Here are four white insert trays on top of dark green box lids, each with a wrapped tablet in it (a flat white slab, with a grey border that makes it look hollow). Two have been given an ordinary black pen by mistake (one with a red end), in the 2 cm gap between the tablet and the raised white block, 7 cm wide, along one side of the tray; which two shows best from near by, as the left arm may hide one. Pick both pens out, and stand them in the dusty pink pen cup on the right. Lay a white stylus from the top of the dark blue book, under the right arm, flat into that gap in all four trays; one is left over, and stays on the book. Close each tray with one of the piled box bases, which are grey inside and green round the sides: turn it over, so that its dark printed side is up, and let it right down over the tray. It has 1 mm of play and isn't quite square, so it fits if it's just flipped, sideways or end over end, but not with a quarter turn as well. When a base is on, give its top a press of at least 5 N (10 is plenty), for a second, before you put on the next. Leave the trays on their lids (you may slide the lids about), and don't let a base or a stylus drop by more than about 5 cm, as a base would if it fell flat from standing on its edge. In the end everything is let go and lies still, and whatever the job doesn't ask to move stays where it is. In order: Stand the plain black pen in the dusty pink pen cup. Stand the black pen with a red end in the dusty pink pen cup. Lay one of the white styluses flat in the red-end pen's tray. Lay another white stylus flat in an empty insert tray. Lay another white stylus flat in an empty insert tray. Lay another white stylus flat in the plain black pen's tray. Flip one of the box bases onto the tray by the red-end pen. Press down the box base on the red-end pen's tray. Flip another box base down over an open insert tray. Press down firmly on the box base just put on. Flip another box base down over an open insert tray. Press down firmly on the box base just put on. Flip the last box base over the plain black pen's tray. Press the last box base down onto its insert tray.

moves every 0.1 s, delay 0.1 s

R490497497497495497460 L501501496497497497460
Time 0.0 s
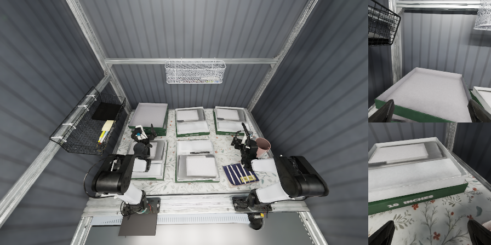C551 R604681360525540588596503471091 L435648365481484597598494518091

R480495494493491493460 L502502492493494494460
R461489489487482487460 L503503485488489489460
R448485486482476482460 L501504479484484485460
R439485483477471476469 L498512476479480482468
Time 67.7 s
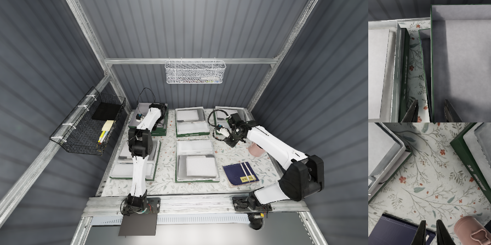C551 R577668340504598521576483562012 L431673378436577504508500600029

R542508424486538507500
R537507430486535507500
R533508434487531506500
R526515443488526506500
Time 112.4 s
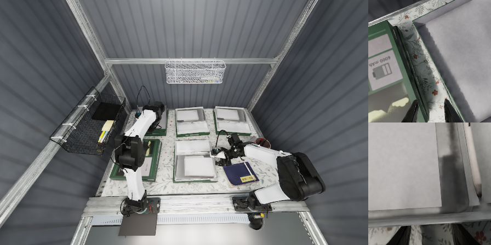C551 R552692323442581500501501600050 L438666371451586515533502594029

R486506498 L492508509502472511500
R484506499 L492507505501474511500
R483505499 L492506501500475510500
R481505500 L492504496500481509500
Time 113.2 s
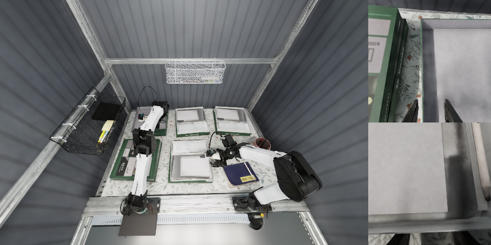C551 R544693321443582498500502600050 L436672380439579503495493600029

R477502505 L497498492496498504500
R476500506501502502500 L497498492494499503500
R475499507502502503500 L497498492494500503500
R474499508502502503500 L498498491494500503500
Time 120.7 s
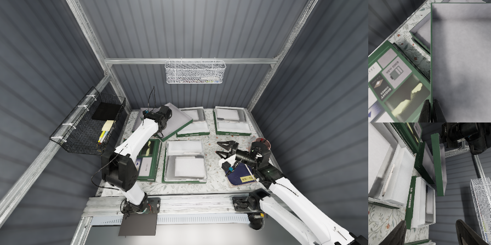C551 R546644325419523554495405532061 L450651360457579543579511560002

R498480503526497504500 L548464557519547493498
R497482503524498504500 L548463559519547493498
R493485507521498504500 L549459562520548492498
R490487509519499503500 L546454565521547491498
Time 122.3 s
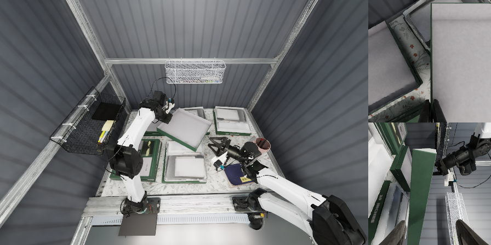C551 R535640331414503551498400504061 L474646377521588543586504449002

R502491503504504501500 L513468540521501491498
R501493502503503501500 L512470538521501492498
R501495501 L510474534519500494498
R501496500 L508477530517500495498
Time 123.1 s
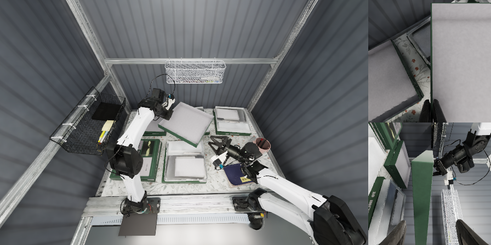C551 R535638332416500554500400500061 L477641384528580554586504448002

L502491512507499498498
L501494508505499499498
L500497504
hold
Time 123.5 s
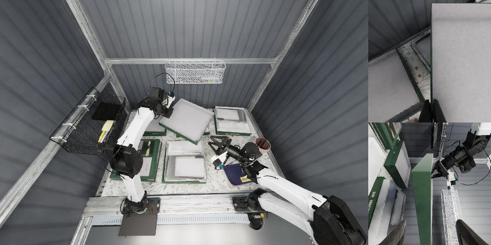C551 R535638332416500554500400500061 L477638387529576558586506449002

L499502499
L499502498
L499501498
L499499498
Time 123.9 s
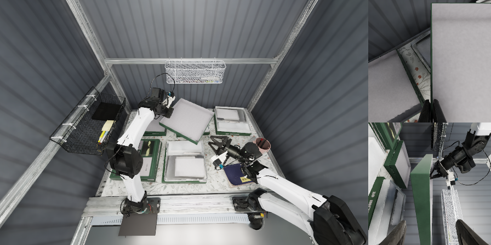C551 R535638332416500554500400500061 L478639387529576558586506449002

L499499499
L499498499
L499498499
L500498499
L500498499
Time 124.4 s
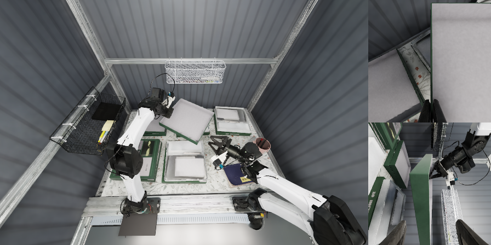C551 R535638332416500554500400500061 L477639387529576559586506450002

R493504502501500501500 L500498498
R486507505502500502500 L500498498
R476512509502500503500 L500498498
R472515513503501504500 L500498498
R473506516504502505500 L500498498
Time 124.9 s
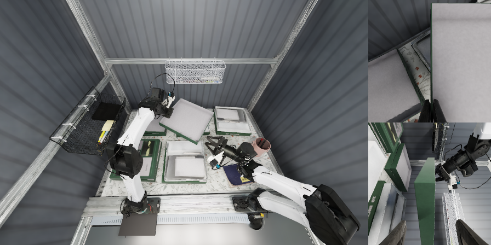C551 R528643334414500552500400500061 L477639387529576559586506450002

R476495519505503505500 L500498498
R483486517506503506500 L500498499
R488487513505503505500 L500498499
R494496507502503503500
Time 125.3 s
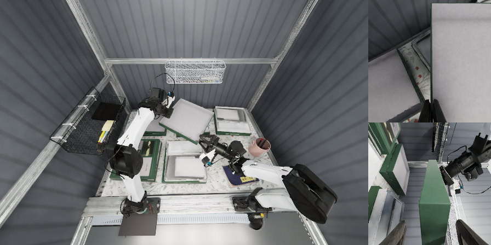C551 R521642338415495552503400495061 L477639387529576558586506450002

R497501503
R499502502
R500503502
R500504502
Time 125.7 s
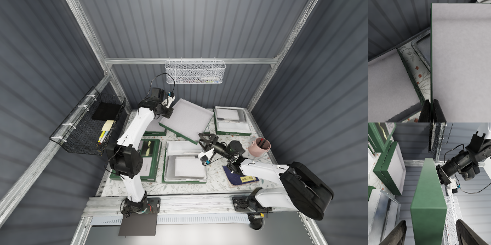C551 R521641339415494553504400494061 L477639387529576558586506450002

R500504502
R499504501
R499504501
R500503500
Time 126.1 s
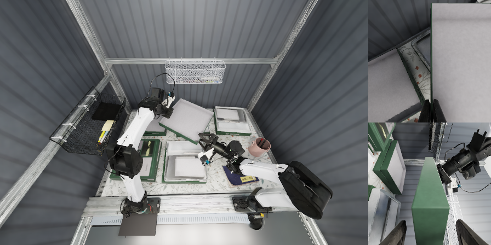C551 R521641339416493554504400494061 L477639387529576558586506450002

R500502500
hold
hold
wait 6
R500502499499500499460
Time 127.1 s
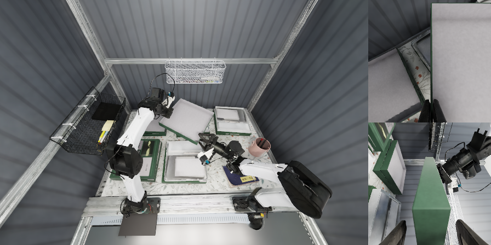C551 R521641339416493554505400495061 L477639387529576558586506450002

R500501499499500500460
R500502500499500499460
R501501500500500500470
R501501500500500500470
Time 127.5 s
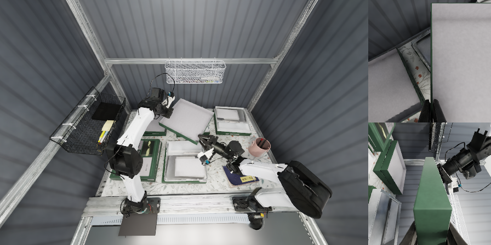C551 R521641339416493554505400495030 L477639387529576558586506450002

R501501500500500499470
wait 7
R500502499
R499502499
R499502499
hold
hold
hold
L500500500500500500528
L500500500500500500528
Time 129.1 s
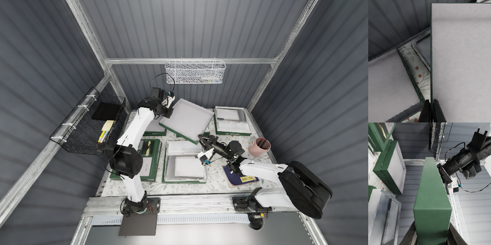C551 R521642339416495554504400496030 L477638387529576559586506450009

L500501500500500500520
R500489500503500503490 L500504499
R500484501505500505490 L500505498
R500484501505500505490 L499505498
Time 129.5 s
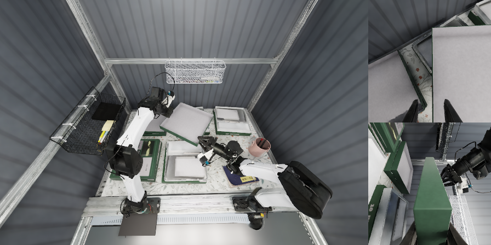C551 R521646339416500554500400500030 L477637387529575560586507450029

R500484501505500505490 L499495498
R500488501504500504490 L499485498
R500492501502500502490 L492475497
R500496501 L485476497497500501500
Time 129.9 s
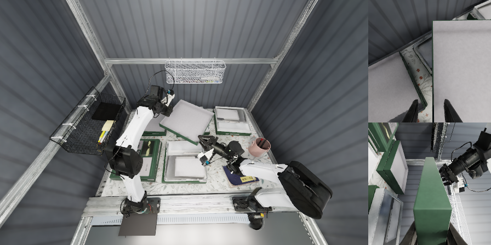C551 R521642339416495554503400496030 L477631387530573562586507450029

L472496494493500502500
L462515493490500503500
R498495503494501504490 L450532489489493502500
R497490505489503508490 L443534485491486501500
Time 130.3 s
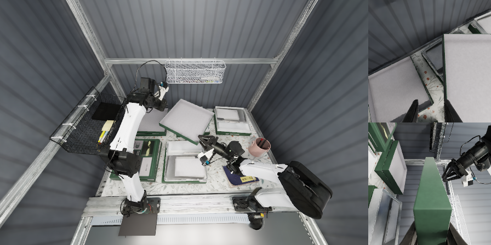C551 R521642339416494554504400496030 L468622387528571564588508452029

R497482508480506515490 L442535480493474500500
R496476510473508520490 L443525482499463499500
R498470513466511526490 L445522486503455499500
R500467516462513529490 L443524489504450499500
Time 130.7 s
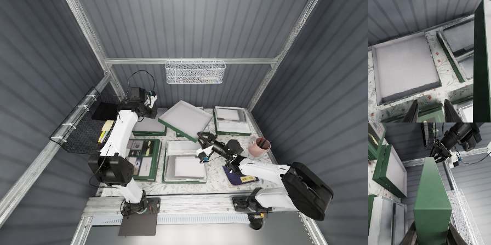C551 R519637341419493558518403513030 L451633378514577562596504474029

R504471519459514532490 L443529493503447499500
R508478521458514534490 L445532494502445499500
R513486523458514536490 L455537497502445499500
R516490524459514538490 L463540498502444500500
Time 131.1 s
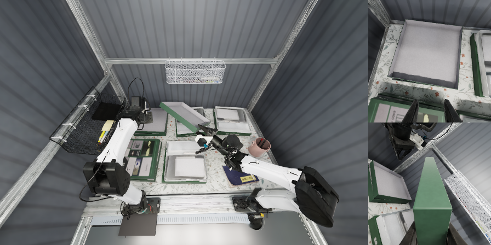C551 R518625347430492571553427544030 L436642374482576562596501527029

R518489524461514540490 L475548502501444500500
R519487524463514541490 L485559504498444501500
R520491523465514543490 L490561503497443501500
R521497523466514544490 L490554500499443502500
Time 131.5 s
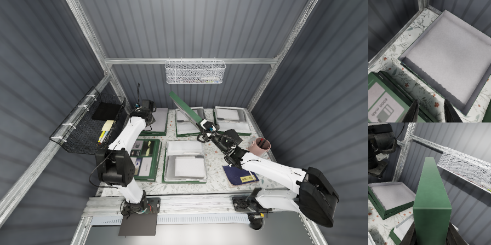C551 R521622352440494580576465555030 L433654377459578548576499565029

R523509522468514545490 L489546494499445503500
R525517523469515546490 L488544489498448504500
R526524522471515547490 L489539485496455505500
R527526521473516548490 L490536481493462506500
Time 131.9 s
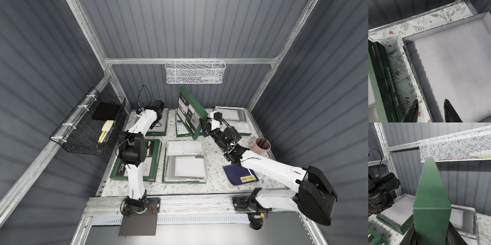C551 R527623359454498589586523545030 L434669384444580524529492595029

R527528520476516550490 L491528477491472507500
R527532520478516550490 L492522477491479507500
R525540521479515551490 L492515477490487508500
R523545522481515552490 L492511480490493508500
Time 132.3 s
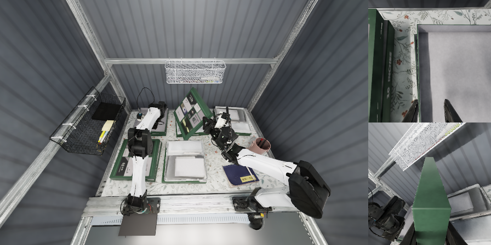C551 R533630365466502594573564525030 L434674383442581511507491599029

R519550524484514553490 L493511482490497508500
R517552525486514553490 L493511484489499508500
R512551528489512547490 L493511485489500508500
R508547530491511541490 L493511485489500508500
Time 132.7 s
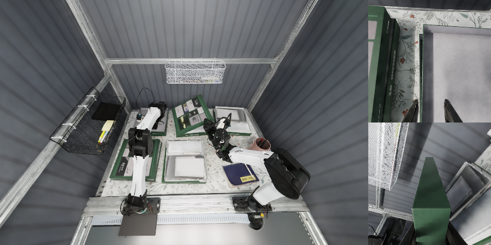C551 R536647373478508597537593501030 L433674381441581508503491600029

R502535531496508527490 L494510488490500507500
R495521532499505516490 L496507490493500505500
R494506526502503508490 L497502494496500503500
R495501520503502504490 L498498497
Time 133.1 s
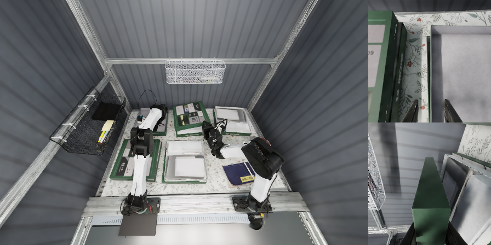C551 R536662383483512598514599490030 L432677378437577502503500600029

R499500511502501502490 L499498499
R501502506
R503503503
R502503502
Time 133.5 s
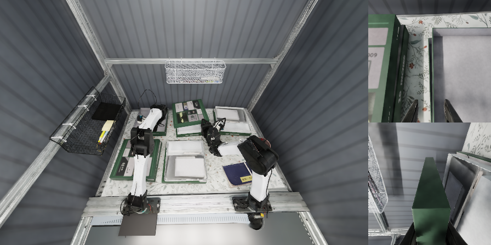C551 R534661386483510598511599492030 L432677378436577501503501600029

R502503502
R502503502
R502503502
R501502501
hold
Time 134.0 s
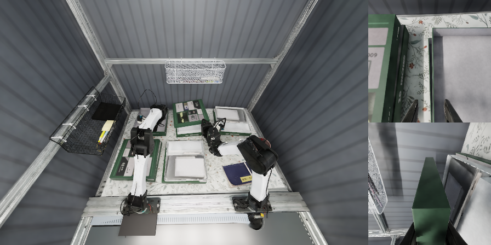C551 R535662386484510598511599492030 L432677378436577501503501600029

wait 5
R500504501499500499490
R500507502498500498490
R501513502497500498490
R501519502496500498490
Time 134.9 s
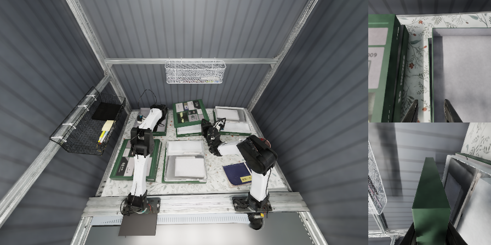C551 R535662387484510598512599492030 L432677378436577501503501600029

R503521501496500498490
R504520501496500499490
R504513501
R504508500
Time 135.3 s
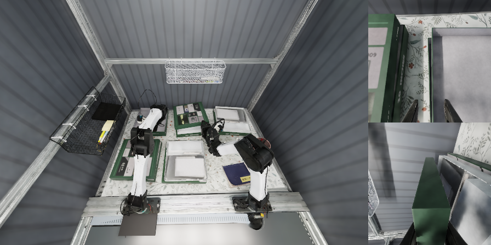C551 R536668387484514598513598488030 L432677378436577501503501600029

R503505499
R502503499
R501504498
R501504498
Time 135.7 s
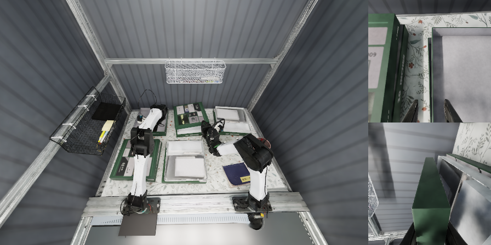C551 R536669388484514598513599488030 L432677378436577501503501600029

R502504498
R502504498
R502505498
R502504498
R501504498
R501504499
R500502499
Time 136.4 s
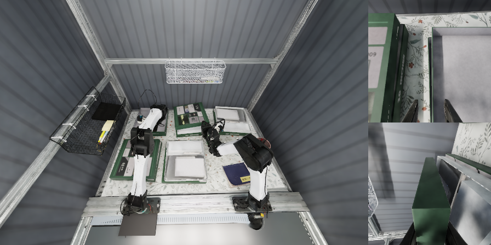C551 R536669387484514598513598488030 L432677378436577501503501600029

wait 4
R505501500500501499490
R509502499500502499490
R512502499
R513499500500503499490
R510496501
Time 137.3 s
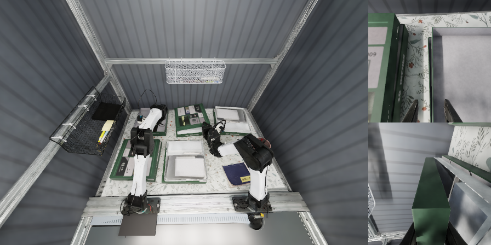C551 R538671387485516598514598486030 L432677378436577501503501600029

R508497501501503500490
R508499500501503501490
R508502500501503503490
R509504500501503504490
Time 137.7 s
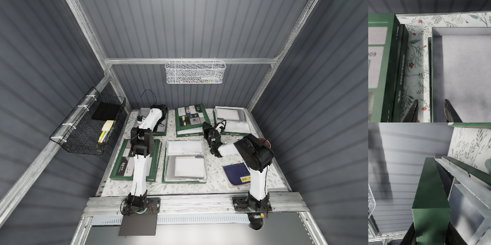C551 R539671387485515598513598487030 L432677378436577501503501600029

R509506501501504505490
R508505501500503505490
R508504501500503504490
R508503501500503503490
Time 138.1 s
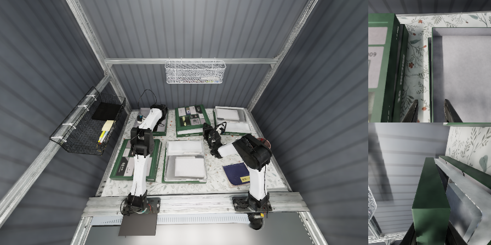C551 R539674386485515598509599486030 L432677378436577501503501600029

R508504501500503503490
R507503500
R506502499500501502490
R507501497
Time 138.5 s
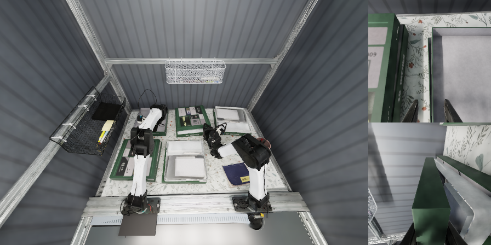C551 R540675386484515598506599485030 L432677378436577501503501600029

R506501495
R505501493
R505500492
R504501493501501499490
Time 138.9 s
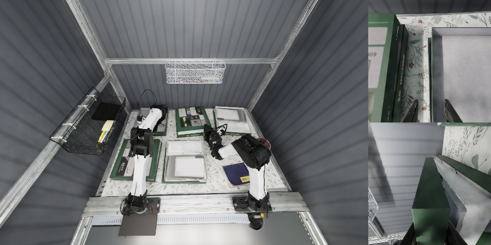C551 R541676384484515598504599485030 L432677378436577501503501600029

R503503494
R502504495
R502506495501501499490
R503505497
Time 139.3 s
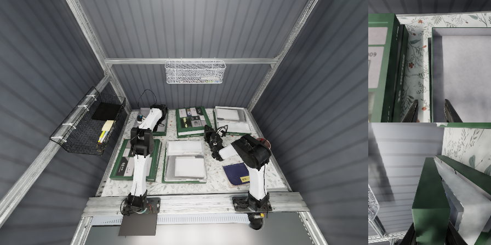C551 R541676383484514598504599486030 L432677378436577501503501600029

R503504497
R502503498
R502503498
R502503499
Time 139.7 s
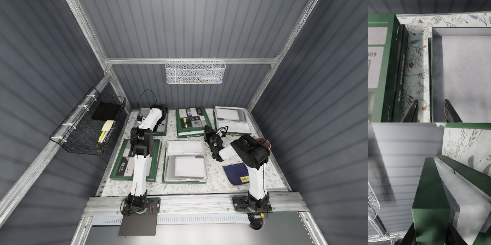C551 R542677383484513598503599487030 L432677378436577501503501600029

R502503499
R502503499
R502502499
R502502499
R501502499
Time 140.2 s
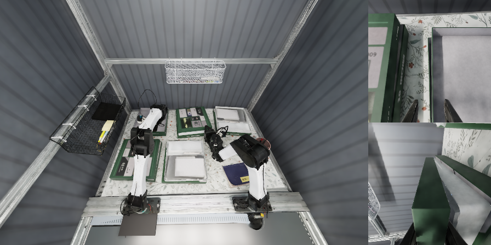C551 R542677383484513598503599487030 L432677378436577501503501600029

R502502499
R502502500
R502502500
R502502500
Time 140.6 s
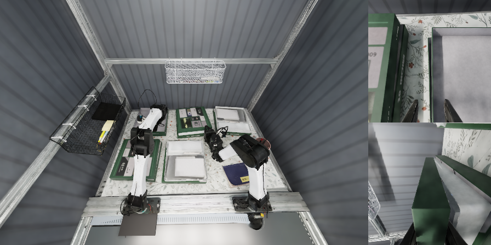C551 R542677382484513598504599488030 L432677378436577501503501600029

R502502500
R502502498499501499514
R503502496499501499507
R504502494499501499506
R505505492
R504504491
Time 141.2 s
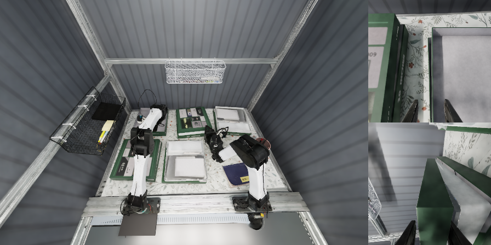C551 R542677382486511598504599489037 L432677378436577501503501600029

R503505491
R502504490497499499500
R501504490497498499500
R501503490497498499500
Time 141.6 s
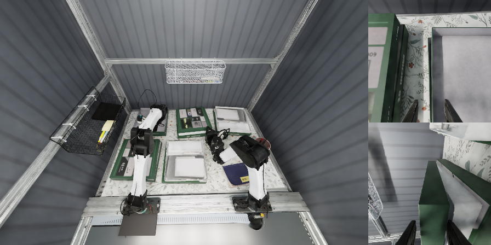C551 R544677379487511599504599490037 L432677378436577501503501600029

R500501490497498499500
R498486493498497499500
R494467497500497501500
R491446499501495500500
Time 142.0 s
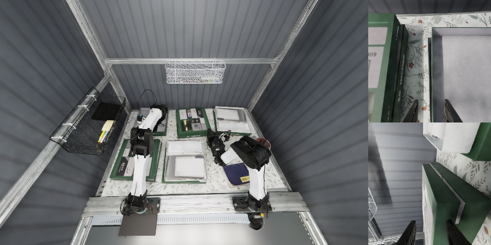C551 R547679377489515598507599486036 L432677378436577501503501600029

R490438499500493498500
R486455503497486488500
R481474508494480479500
R474493513491473468500
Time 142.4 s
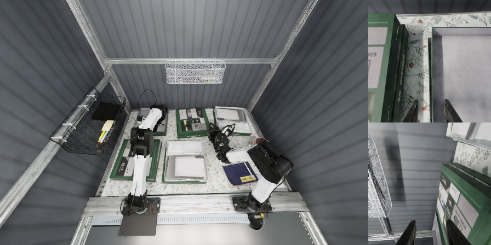C551 R546659377485512598514599490036 L432677378436577501503501600029

R472502514489468461500
R469500513489464457500
R467495510490461456500
R468496507490460455500
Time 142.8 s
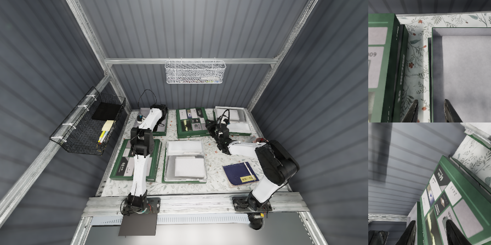C551 R541660384473528592549586488036 L432677378436577501503501600029

R469501504489460455500
R472512503488460454500
R475526502485461453500
R479535499483463453500
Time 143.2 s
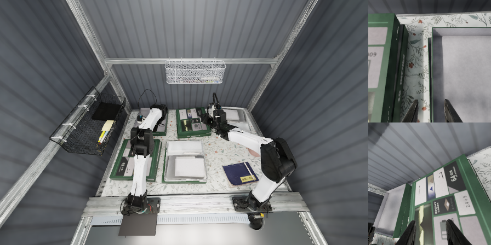C551 R532655391462549578586551510036 L432677378436577501503501600029

R482534496483464454500
R485527492485468460500
R486522489486471465500
R489528485488477473500
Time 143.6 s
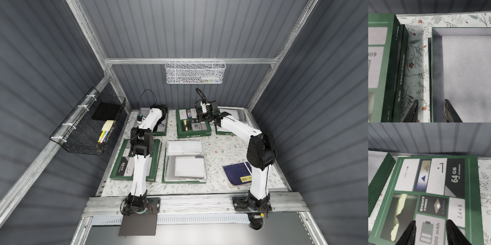C551 R528661396467569564594517530036 L432677378436577501503501600029

R492533486489482479500
R497535486490488487500
R497528490493493494500
R496514493495496499500
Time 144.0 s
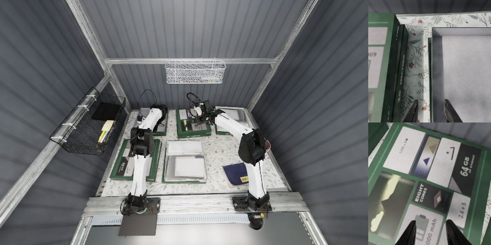C551 R527671394476581553589497545036 L432677378436577501503501600029

R494504494497497502500
R493501495497498503500
R493501494497498504500
R493501494497498504500
